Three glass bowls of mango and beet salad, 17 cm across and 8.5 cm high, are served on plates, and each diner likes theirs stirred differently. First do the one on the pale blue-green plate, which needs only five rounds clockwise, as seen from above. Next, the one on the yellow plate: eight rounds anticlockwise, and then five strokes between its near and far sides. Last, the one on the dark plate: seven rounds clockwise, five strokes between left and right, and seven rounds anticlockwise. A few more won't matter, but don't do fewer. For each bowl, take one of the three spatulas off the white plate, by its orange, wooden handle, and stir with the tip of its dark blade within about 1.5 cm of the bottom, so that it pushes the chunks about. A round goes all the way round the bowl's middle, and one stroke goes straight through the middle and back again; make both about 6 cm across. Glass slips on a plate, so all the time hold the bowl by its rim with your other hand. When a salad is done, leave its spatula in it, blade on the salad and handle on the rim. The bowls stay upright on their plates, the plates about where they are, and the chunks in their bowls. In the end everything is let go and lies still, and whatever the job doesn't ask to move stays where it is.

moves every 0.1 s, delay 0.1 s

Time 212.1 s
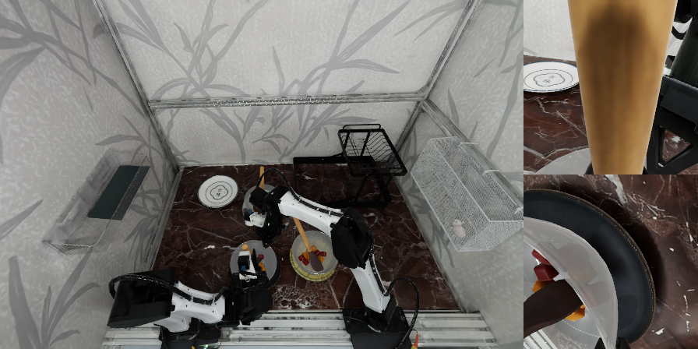C548 R495705342477594473558535574006 L483688331499505600599487501017

L504499502
L504499501
L502499500
hold
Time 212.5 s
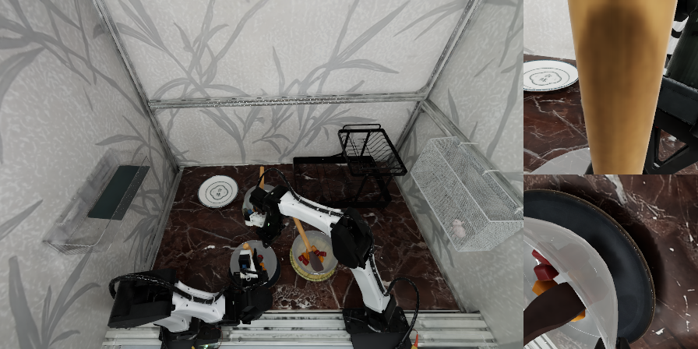C548 R495705342477594473558535574006 L484688332500506600599487500017

hold
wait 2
L493500505500497506490
L486500511499494512490
L484501506499497521490
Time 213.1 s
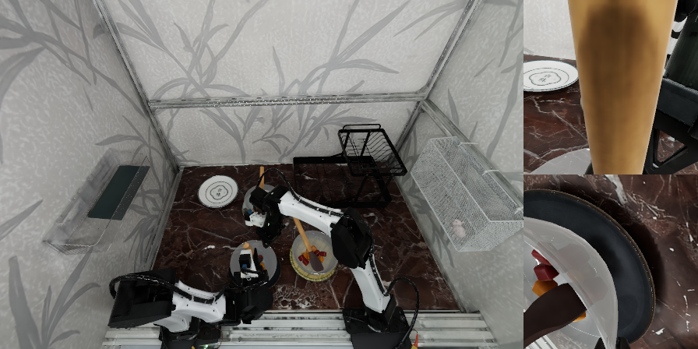C548 R495705342477594473558535574006 L483688333498506600599489502017

L485501497499501529490
L493502479501512530490
L497506466502519531490
L505507458502524522490
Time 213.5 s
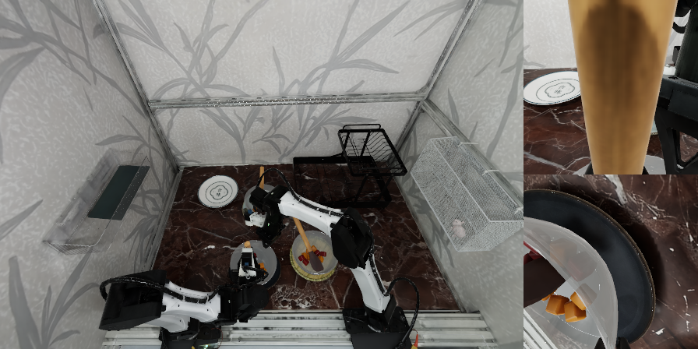C548 R495705342477594473558535574006 L481687331502505600600508497017

L511504458502524512490
L514504470500516497490
L514507481497508488490
L510506500495497479490
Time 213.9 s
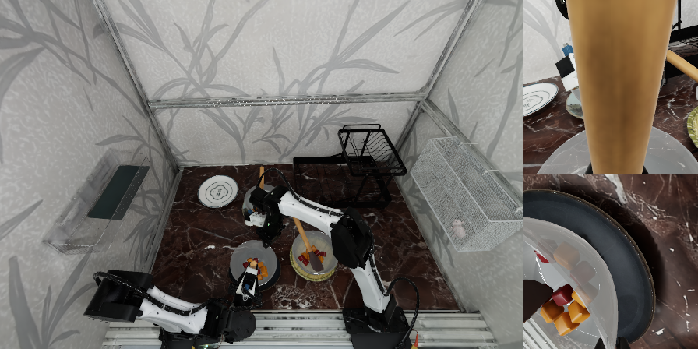C548 R495705342477594473558535574006 L487688318527505596595516473017

L508501513493490470490
L504496524494484468490
L498494532495481470490
L490496533498481480490
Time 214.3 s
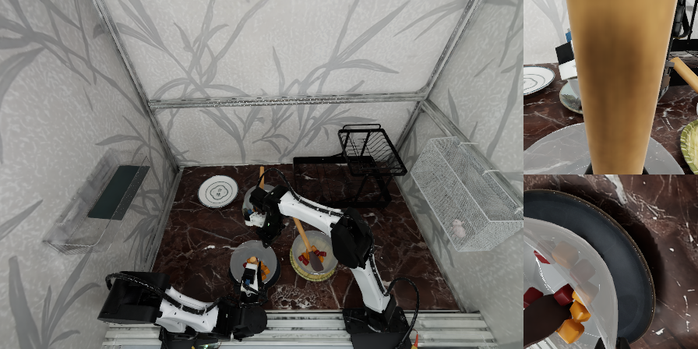C548 R495705342477594473558535574006 L488688324514506599599491487017

L483499532499483491490
L480503524500487507490
L479504518500490517490
L484504504499498526490
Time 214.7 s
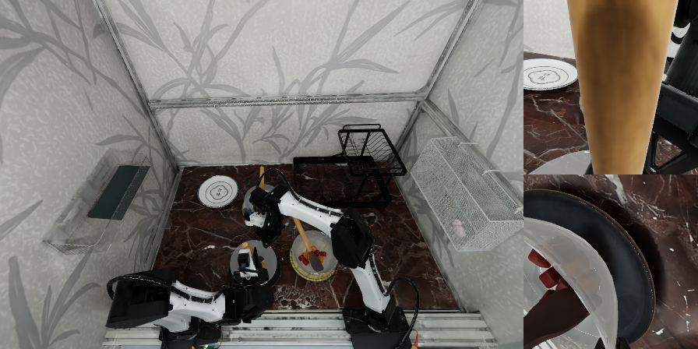C548 R495705342477594473558535574006 L484687333499506600599485502017

L486505495499503532490
L491505478501512532490
L497506466502519530490
L507504458502524520490
